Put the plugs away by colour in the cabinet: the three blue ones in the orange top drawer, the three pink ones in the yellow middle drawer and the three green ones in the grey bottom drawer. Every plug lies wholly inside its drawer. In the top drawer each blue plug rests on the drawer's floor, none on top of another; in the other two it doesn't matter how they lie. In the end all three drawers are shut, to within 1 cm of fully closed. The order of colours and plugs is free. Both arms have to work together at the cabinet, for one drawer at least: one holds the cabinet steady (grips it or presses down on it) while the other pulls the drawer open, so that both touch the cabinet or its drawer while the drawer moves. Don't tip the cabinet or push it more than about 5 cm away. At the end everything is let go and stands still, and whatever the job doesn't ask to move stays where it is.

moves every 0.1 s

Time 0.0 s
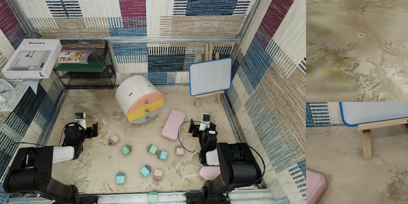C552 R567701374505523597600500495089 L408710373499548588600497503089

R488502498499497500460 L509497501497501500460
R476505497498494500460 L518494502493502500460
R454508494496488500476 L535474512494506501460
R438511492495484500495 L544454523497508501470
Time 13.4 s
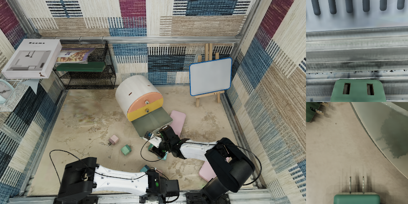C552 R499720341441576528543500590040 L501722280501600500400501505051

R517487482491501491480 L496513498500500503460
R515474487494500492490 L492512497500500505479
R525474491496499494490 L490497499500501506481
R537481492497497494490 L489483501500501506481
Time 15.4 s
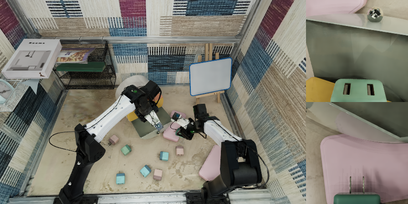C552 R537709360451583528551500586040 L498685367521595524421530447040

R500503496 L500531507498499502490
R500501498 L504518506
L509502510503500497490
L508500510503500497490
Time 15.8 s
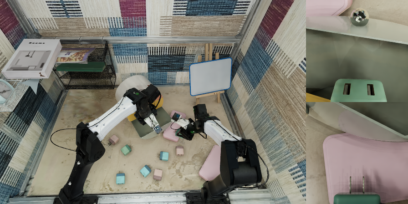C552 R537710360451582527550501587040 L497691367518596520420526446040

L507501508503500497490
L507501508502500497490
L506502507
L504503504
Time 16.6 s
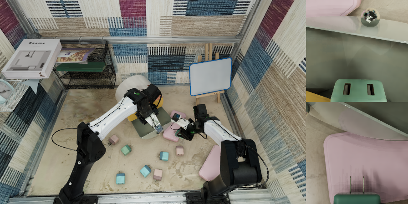C552 R537710359451583527550502587040 L499691368520595522420529447040

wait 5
L502510501499500501490
L503521504497501502490
L504531505496501503490
L504536505495501504490
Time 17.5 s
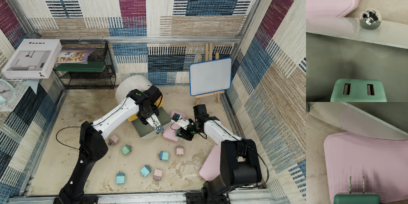C552 R537710359451583527550502587040 L499697370518596519419526447040

L503535504496500504490
L504531504497500503490
L504527504498500502490
L503526504497500502490
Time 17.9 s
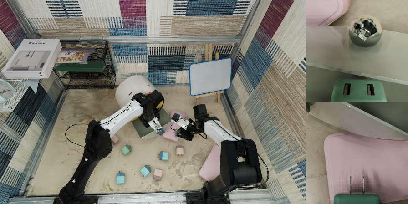C552 R537710359451583527550502587040 L500707371515598515419521446040

L502518502
L501510501
L499503499499500501514
L500499499500500500511
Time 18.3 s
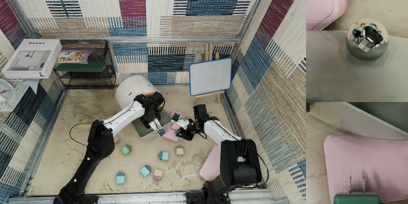C552 R537710359451583527550502587040 L501711372514598514418520446046

L499500498500500501508
L498500497
L496490495500500500500
L495480494501500499500
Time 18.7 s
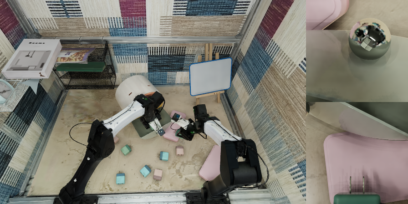C552 R537710359451583527550502587040 L501711372514598514419520446051

L492468491
L490455489503499498500
L487439485503494495500
L485428482503490494500
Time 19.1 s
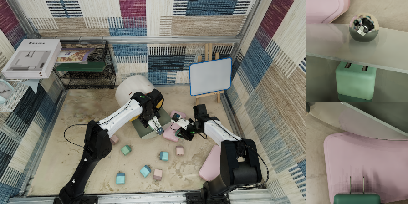C552 R537710359451583527550502587040 L499702370516597516420523445051

R501502496498499499490 L480432473497476492519
R502504492496498498490 L475442465490465491519
R505495482494492492490 L468455456485455487510
R507485474492487487490 L460465449481450484500
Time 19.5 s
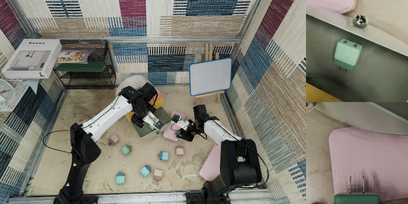C552 R537710357452585523547503588040 L491686360520597514442523422068

R503466480495480480490 L453475447481447480500
R498450488499474477490 L455479453485446476500
R484446503503471475490 L455491456489448473500
R477451513504470474490 L456499458492449472500
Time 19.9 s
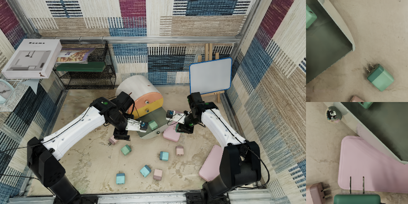C552 R532692359463591519523489597040 L472684341530595510492513401068

R468468526504472474490 L458510464496451470500
R463480536505474474490 L460515471499452469500
R465493540507478478490 L469518485504454469500
R467500541510482482490 L476518496508456470500
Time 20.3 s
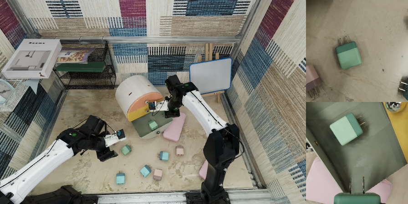C552 R516683373474594521492476597040 L454693327543587525542505409068

R478515533509488487490 L493521510510464474500
R484526528508491490490 L503524519511470478500
R493536516502495492490 L511528520507482487500
R496541509499498493490 L513531516503491495500
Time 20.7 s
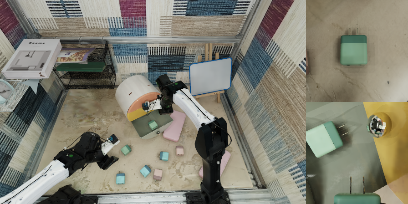C552 R510689380479595525482471594040 L453706326547580538564499423068

R499533503498499494490 L512517514503496498500
R499522502498500496490 L508504512505497498500
R499510503500500497490 L505493511507497497500
R499507503 L503493508506498497500
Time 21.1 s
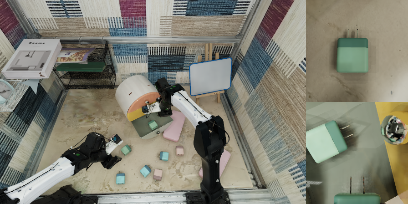C552 R510694380480595523481473594040 L455710328547580538564498424068

R500508502500500497490 L502495506505498498500
R500508502500500497490 L501496505505498498500
R500508501499500497490 L501497503504498499500
R500507500 L500498502
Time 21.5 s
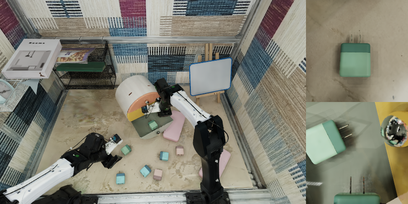C552 R510695381482596523480473594040 L455709329548577541565500424068

R501503500
hold
R501497500
R500497499
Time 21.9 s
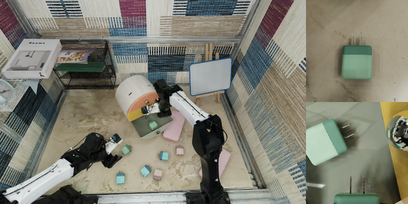C552 R510696381483596523480474595040 L455708330548577542566500425068

R500497500
R500497500
R500497500
R500498500
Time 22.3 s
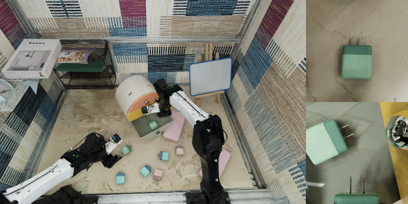C552 R510696381483596523480474595040 L455709330548577542566500425068

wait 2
R500505504504493494490
R500511509508487487490
R496521511509486486490 L502498503501500499500
R493531511508487488490 L503495506503500498500
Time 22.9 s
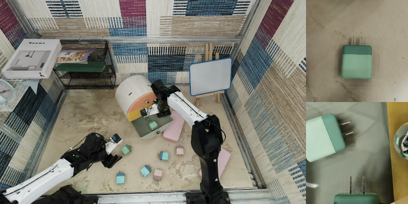C552 R509698382489596527468471590040 L455708330548577543566500425068

R495537509503492492490 L513502517505500497500
R499539506500497495490 L522510527506501496500
R500528504 L526521529504500497500
R502518501499500498490 L526526528503500498500
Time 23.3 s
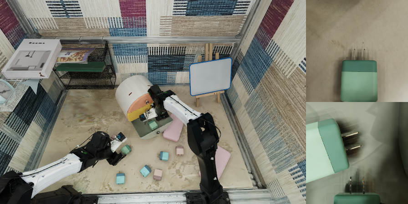C552 R508706384492596527463472588040 L460715335548577542565500424068

R502511500499500499514 L523522523503500498500
R502511498499500499510 L521520521503500498500
R503511497498500498508 L515512515503500498500
R504512495497500498500 L510505510502500498500
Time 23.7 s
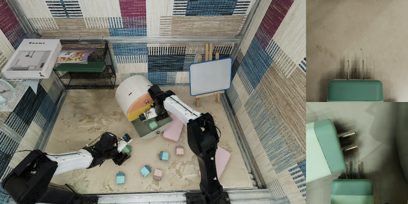C552 R508706384492596528463471588050 L464724338548579540565499424068

R507502490496500497500 L506499508503499498500
R509493485495500497500 L505500506
R509481480494501497500 L503502504501500500460
R509471476493502498500 L502504502500500500460
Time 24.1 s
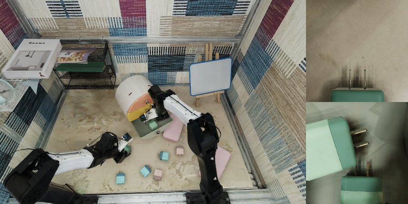C552 R509705381494597524462476589050 L465724339549577541565500424046

R504451476493509506500 L500506499498500501470
R499436476493516513500 L498508496497500502481
R493439480492527526500 L489501486495501504481
R490449483490536536500 L481494477492501506481
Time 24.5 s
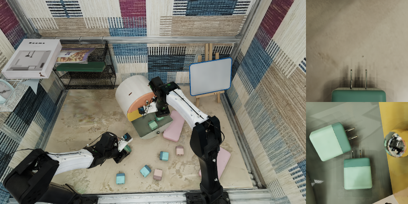C552 R507689378484596522479475594050 L464723338548578540565499424041

R494469483490539542500 L471483472492500509490
R498482486491540544500 L466474473493499511490
R500491484495539544500 L467469486493498516490
R499491485500538544500 L471465498493497521490
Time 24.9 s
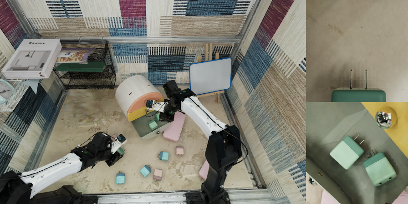C552 R512687369462589524526485595050 L457713332541583538566502425041

R501494484506538544500 L487455515493498524490
R503496486512538543500 L497449524493498525490
R505502490519539542500 L512451531492500526490
R506505495525540541500 L521455532492500525490
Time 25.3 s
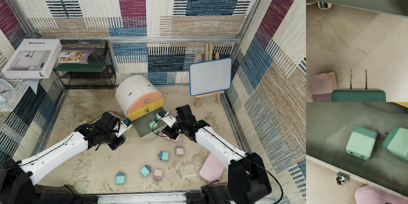C552 R517697356449573546563496577050 L462694344525590537566512426041

R501509500530538538500 L530465533491501524490
R494508502535536536500 L534473534492500522490
R486502507535528532500 L539488533493500519490
R482500506534523529500 L542500531494500517490
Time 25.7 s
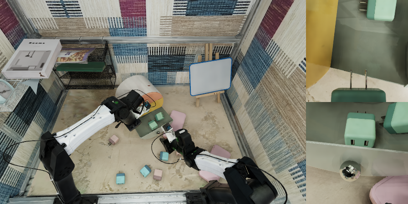C552 R515710352450554568580498560050 L480684360512593534561520423041

R487503501524516521500 L536517524495501513490
R492503497516509514500 L531530520496501510490
R497488501513507512500 L512537509495500509490
R500473508512506511500 L502536506495499508490
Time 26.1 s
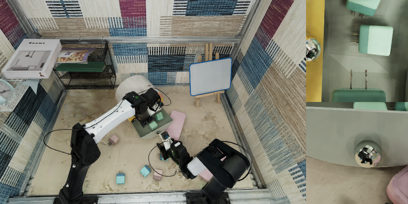C552 R512717350451544575583498555050 L490692367505595530558521421041

R502477507509505509500 L497523502497499505490
R502484503506503506500 L497512502499499504490
R503488501505502505500 L497508502499499503490
R503490500504502504500 L497507502499499503490
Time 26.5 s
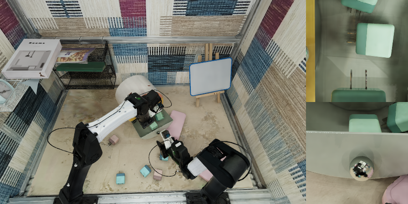C552 R512715351451540578585499553050 L490695367503596528557521421041

R502491501503502504500 L497507502
R501492502503501503500 L498506501
R500494501502501502500 L498506501
R500496500 L498503501
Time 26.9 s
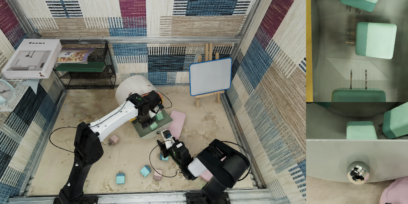C552 R512713351452536580585500552050 L490697367501596527557522421041

L498500501
L499497500
L500498500
R500502499
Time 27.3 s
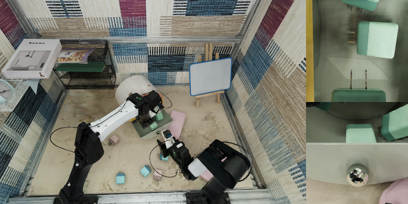C552 R512712351452536580586500552050 L490697367501596528557522421041

R500502499
R500502499
R500502500
R500502500
R500502500
R500502500
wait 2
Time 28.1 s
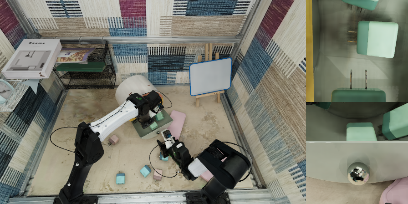C552 R512712351452536580586500552050 L490697367501596527557522421041

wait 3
L499509502499500500490
L498518504497500501490
L498527506496500502490
L496536508494500503490
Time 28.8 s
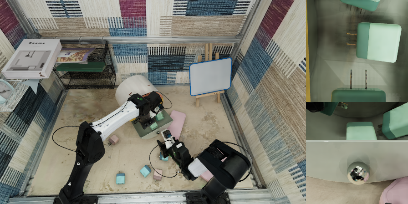C552 R512713351452536580586500552050 L490701368499597526558522421041

L496536507494500503490
L496532505495500502490
L498519502497501501490
L499513500
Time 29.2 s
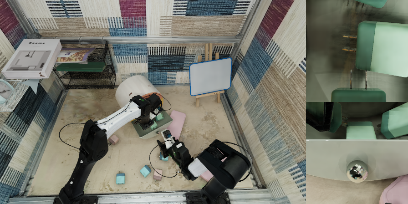C552 R512713351452536580586500552050 L488707370496597523558521422041

L499513499498502500514
L499513499498502500511
L499513498497502500508
L498509497497501501500
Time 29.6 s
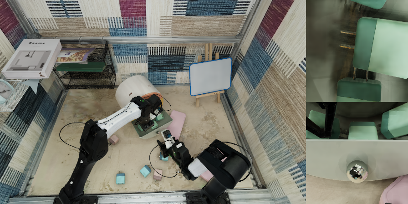C552 R512712351452536580586500552050 L489708370496597523558521421051

L497498495
L496488493498501500500
L497475492500501499500
L498464492502501498500
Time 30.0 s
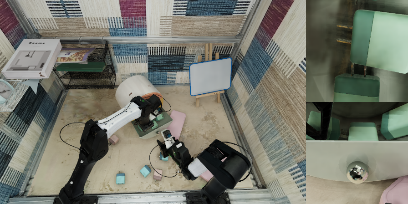C552 R512712351452536580586500552050 L488708369495598521558520421051

L505448492506500493500
L509435492510499489500
L511439477512498482519
L512450462513496476519
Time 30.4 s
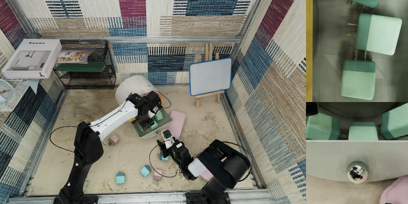C552 R512712351452536580586500552050 L488697365502596527560521423064

L504472440511496474510
L503485433510495472500
L502493431510494472500
L501494432510493471500
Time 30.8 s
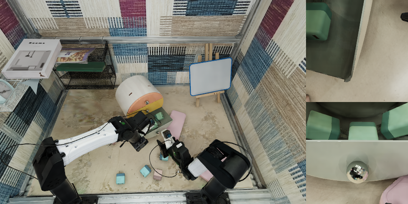C552 R512713351452536580586500552050 L483697338518593532565514425069

L500494434510493471500
L496494434511492472500
L496495436511493473500
L496496437510493474500
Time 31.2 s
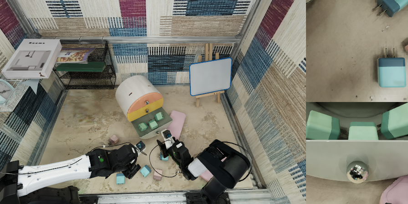C552 R512713351452536580586500552050 L479700312537585538566505425069

L503501452508496478500
L510507466505497483500
L512516489503497491500
L511523503502497496500
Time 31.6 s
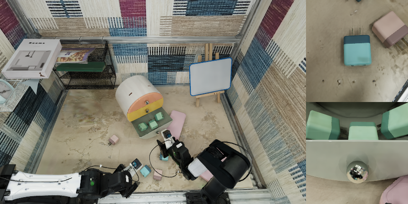C552 R512713351452536580586500552050 L480706299546579540565501424069

L509515508502497497500
L506504507502498496500
L506494505503499494500
L504493505503499495500
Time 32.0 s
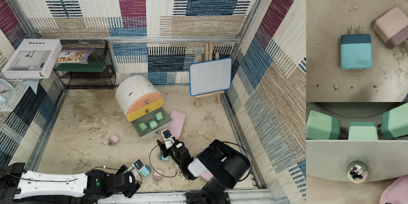C552 R512713351452536580586500552050 L481710300546579540565501424069

L502494504502499496500
L501495504502499497500
L500496504502499497500
L500497503
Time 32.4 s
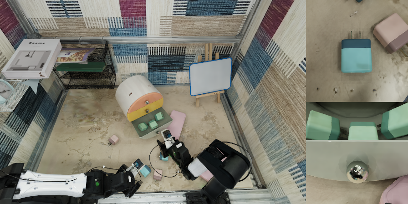C552 R512713351452536580586500552050 L482709300547578541566500425069

L500498502
hold
hold
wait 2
R493502511
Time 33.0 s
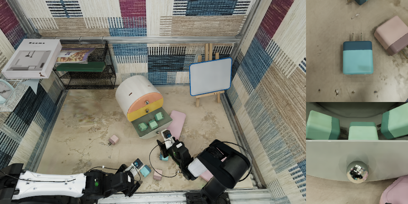C552 R512713351452537580586500552050 L482709301548577542566500425069

R485503522499499500500
R479502532
R477500535
R480503533
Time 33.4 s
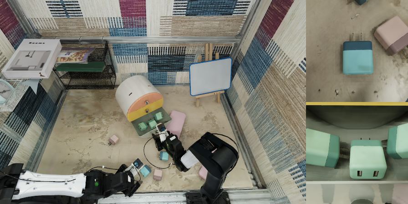C552 R505712362452535580586500551050 L482709301548577542566500425069

R481505531
R484503527
R487502523499499499500
R493502513
